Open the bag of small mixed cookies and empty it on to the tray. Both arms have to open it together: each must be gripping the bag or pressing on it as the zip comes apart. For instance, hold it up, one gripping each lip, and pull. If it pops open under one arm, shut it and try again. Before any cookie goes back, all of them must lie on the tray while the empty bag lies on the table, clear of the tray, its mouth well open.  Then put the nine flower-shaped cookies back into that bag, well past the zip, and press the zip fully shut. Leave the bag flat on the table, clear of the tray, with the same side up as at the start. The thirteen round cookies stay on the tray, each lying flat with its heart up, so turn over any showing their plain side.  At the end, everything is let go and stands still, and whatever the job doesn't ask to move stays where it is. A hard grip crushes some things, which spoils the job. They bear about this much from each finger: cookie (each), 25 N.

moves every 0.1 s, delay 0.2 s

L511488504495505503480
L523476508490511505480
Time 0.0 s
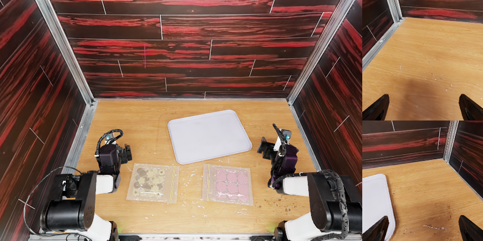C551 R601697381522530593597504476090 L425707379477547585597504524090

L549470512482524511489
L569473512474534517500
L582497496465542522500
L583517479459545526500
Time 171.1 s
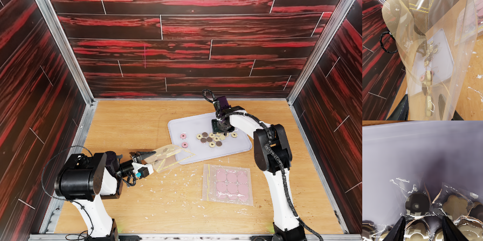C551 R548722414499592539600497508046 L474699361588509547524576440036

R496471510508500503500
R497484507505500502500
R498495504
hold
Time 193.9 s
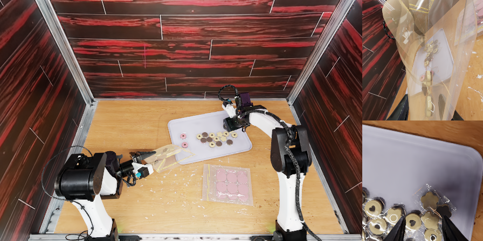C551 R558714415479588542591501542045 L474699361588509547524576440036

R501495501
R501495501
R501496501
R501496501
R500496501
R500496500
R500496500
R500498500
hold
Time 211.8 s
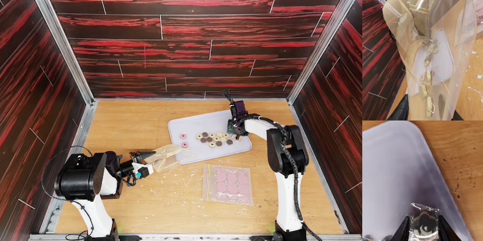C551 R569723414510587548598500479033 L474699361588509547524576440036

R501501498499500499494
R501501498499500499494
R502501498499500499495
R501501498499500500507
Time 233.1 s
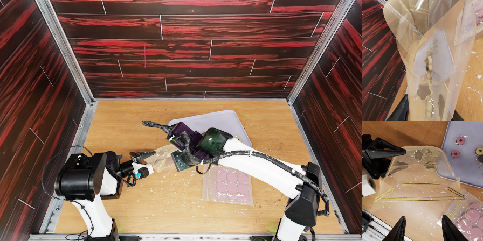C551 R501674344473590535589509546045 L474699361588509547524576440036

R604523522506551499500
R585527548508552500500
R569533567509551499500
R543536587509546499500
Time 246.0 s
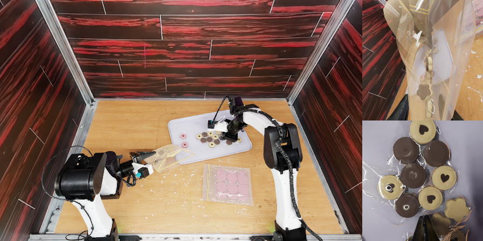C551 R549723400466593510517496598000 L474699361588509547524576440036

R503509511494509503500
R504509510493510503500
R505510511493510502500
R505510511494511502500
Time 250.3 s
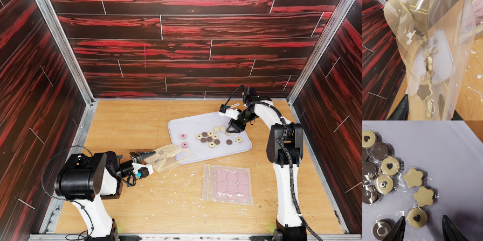C551 R559718413456588515542506591046 L474699361588509547524576440036

R499502499
R500504499
R500504499
R501504499
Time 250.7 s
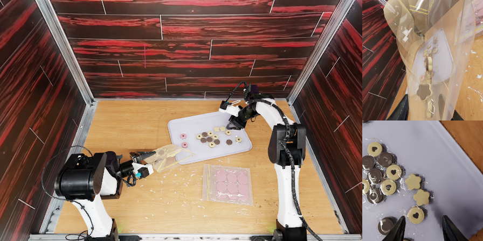C551 R558712414454587519541502591046 L474699361588509547524576440036

R501504499
R501504499
R501503499
R501503499
R501503500
R501503499
R487510504
R473516509
R475522509
R484527507
R498527505
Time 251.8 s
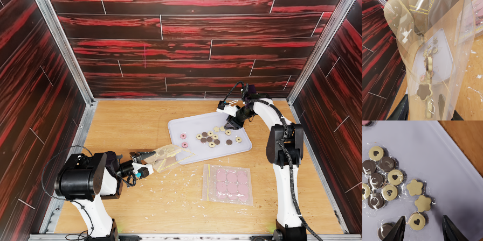C551 R553713415454587518539502592046 L474699361588509547524576440036

R506526505499503499500
R508526504499503499500
R508525504499503499500
R508521503499503499500
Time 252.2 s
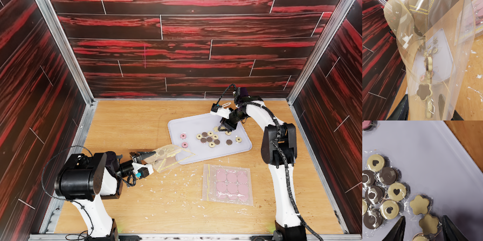C551 R548718415453586517537501593046 L474699361588509547524576440036

R508516504499503499500
R508513503499503499495
R508513503498503499495
R508513502498503499494
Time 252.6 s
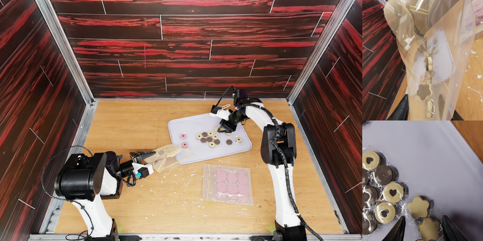C551 R548720415453586518537501593046 L474699361588509547524576440036

R508513502498503499494
R508510502499503499494
R506506502499503499494
R504504501499502499494
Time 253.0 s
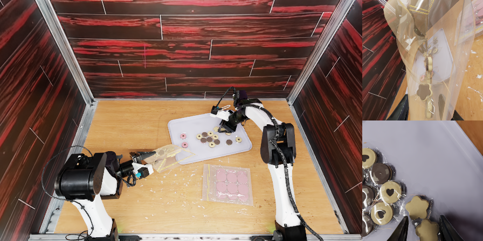C551 R549722416453587517537502593037 L474699361588509547524576440036

R501502500499501499494
R500501499500500500494
R499500499500500500494
R499500499500500500494
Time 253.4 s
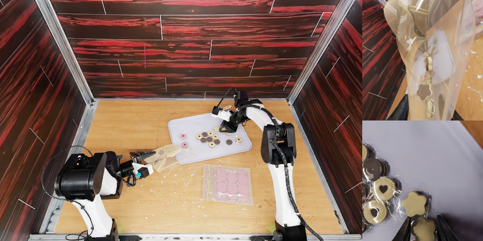C551 R550723416454587518539502592030 L474699361588509547524576440036

R500500499500500500495
R500500499500500500507
hold
hold
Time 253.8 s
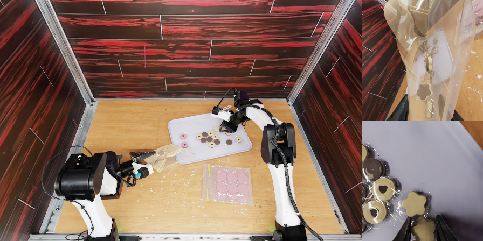C551 R550723416454587518540502592029 L474699361588509547524576440036

hold
hold
R500489499
R500478499
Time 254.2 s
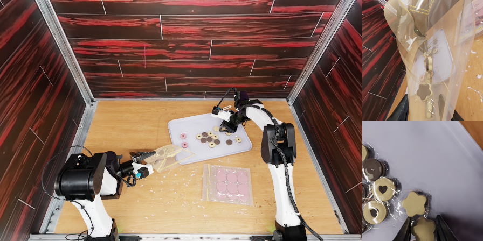C551 R550723416454587518540502592029 L474699361588509547524576440036

R500467499
R499456501
R498447492501501500500
R497444480501503500500
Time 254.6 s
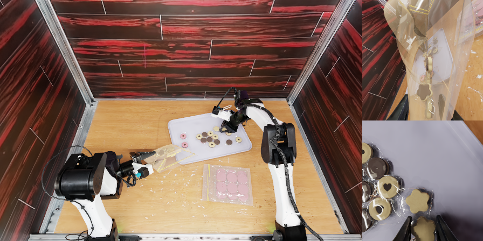C551 R550723415455588516540504592029 L474699361588509547524576440036

R494444450499507499500
R492440429500510499500
R486442418502512500500
R482446422506513500500
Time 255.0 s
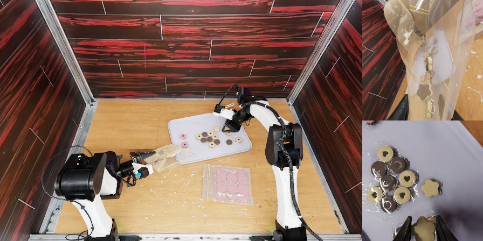C551 R552713405457589513545508589029 L474699361588509547524576440036

R482448426506515501500
R484449426504516500500
R471445430502519500500
R460443432501521499500
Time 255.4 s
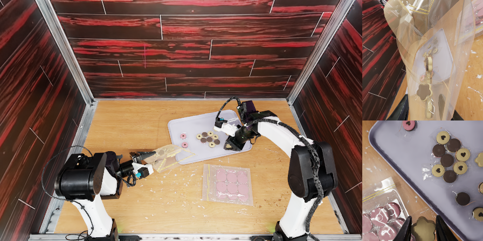C551 R548702377461591514553510584029 L474699361588509547524576440036

R440448444497524499500
R431454455494527498500
R422457474493531498500
R417458486494532498500
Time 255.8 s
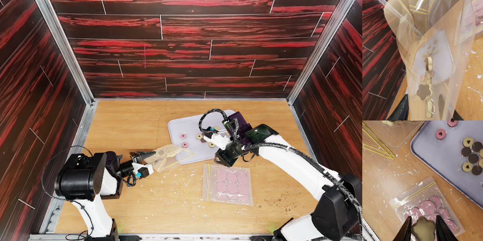C551 R531685351465592520564508576029 L474699361588509547524576440036

R431466491495530498500
R448473492496526497500
R479481495497520497500
R497485498499514497500
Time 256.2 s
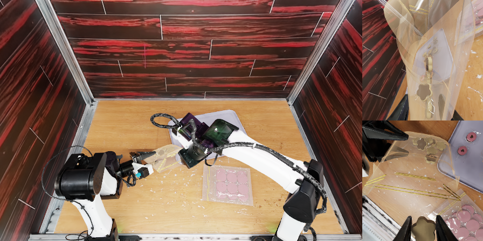C551 R501675345470593521579511561029 L474699361588509547524576440036

R508490499500508498500
R506490500501504499500
R502489502502502500500
R501488503503501501500
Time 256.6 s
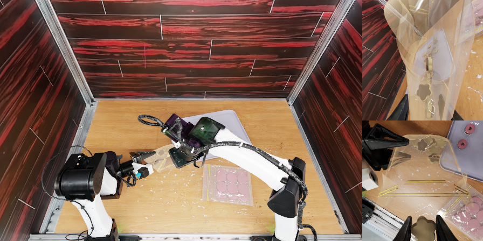C551 R497673344476595521586511550029 L474699361588509547524576440036

R499490503503501501500
R499494502
R499497500
R499498500
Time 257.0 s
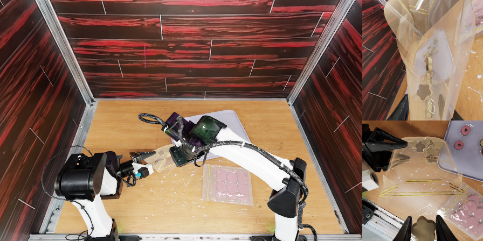C551 R498671344477595523587510548029 L474699361588509547524576440036

hold
R498500499
hold
hold
hold
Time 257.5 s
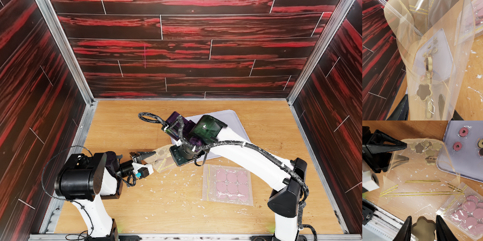C551 R498670344477594524587509548029 L474699361588509547524576440036

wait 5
R495511508500499501500
R489523516
R486530520
R485534521
R489527518
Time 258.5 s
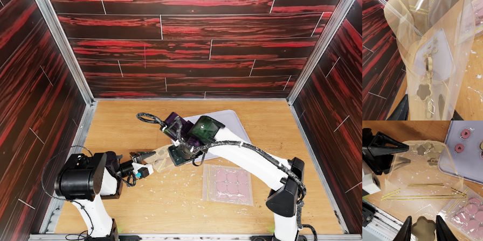C551 R496672346476594524587510548029 L474699361588509547524576440036

R491519516
R495510511500498503514
R498507507499498502510
R500506505499499501505
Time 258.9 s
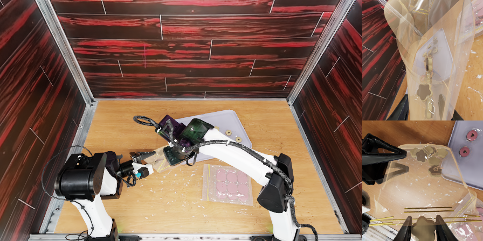C551 R492680350477594524587509548029 L474699361588509547524576440036

R501506503
R501506503
R501506503
R504501500
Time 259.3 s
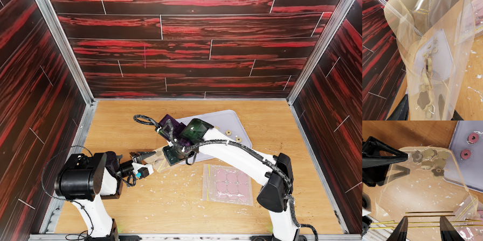C551 R492680351476594524587510549040 L474699361588509547524576440036

R506496496
R510483488
R516472480
R520464475
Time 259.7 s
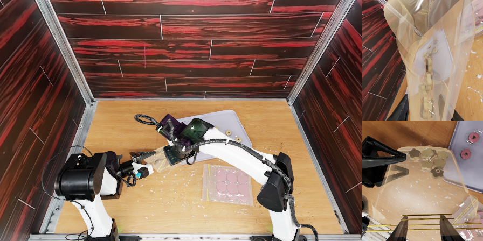C551 R492681351476594523587510549040 L474699361588509547524576440036

R523455473
R530466479502503502507 L507501504
R536481487502507502507 L513501508
R562504497504517500505 L500500502
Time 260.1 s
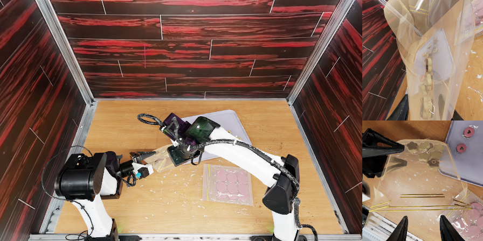C551 R497676347477595522586509549041 L474699361588509547524576440036

R580517507507524499500 L485498494
R592525526511532499500 L494499499
R589524542515535501500 L511500505
R564527568516534502500 L514500501
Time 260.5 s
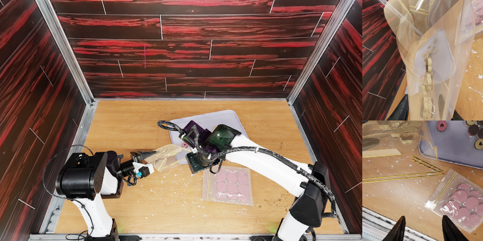C551 R517682343485596523593505537046 L473699362587510548525576440036

R544532586516531501500 L499499499
R519532603515527501500 L490499499
R507536608514524499500 L492499498
R498531613514522500500 L500498496
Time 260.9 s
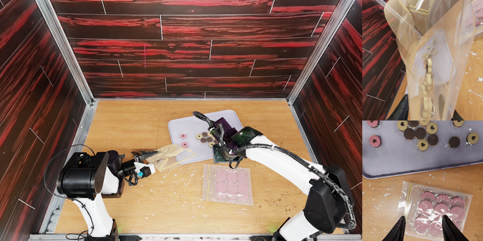C551 R540692358497594534600501507046 L476699362588510546523576439036

R496524615516522500500 L502498495
R499515599515520500500 L502498496
R502511580512518500500 L502498496
R504501545508513499500 L501498496
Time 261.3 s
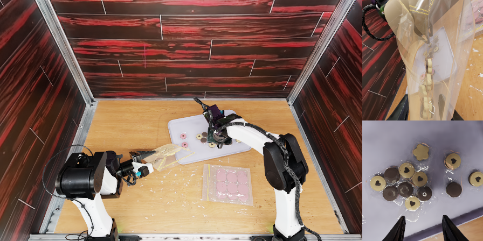C551 R542710390508592539599498485046 L474700363587510548525576440036

R504494521505508499500 L501499497
R505490504503505498500
R504490501502504498500
R503490501502504499500
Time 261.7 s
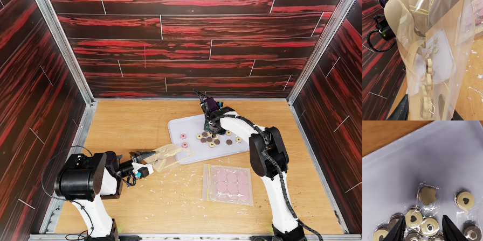C551 R541715410512588545596500473046 L474699362588509547524576440036

R503490502502504499500
R502491502502503499500
R501492502
R501496500
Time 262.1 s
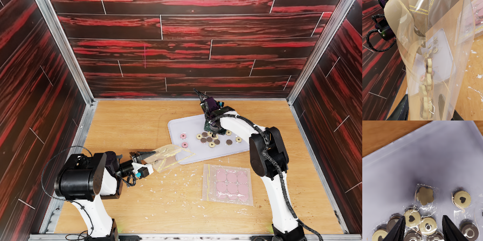C551 R542714410514588545596499471046 L474699361588509547524576440036

R501498500
R500498500
R499498500
R499498500
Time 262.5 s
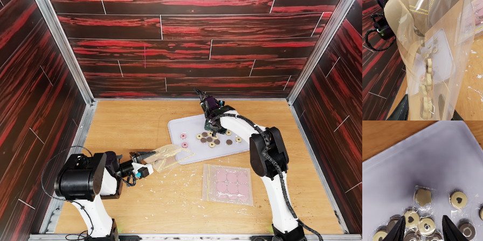C551 R543713411516588545595499469046 L474699361588509547524576440036

R499498500
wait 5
R504505514
R509511528
R507518526
R508532515
R505542499494499498500
R499541497495498499500
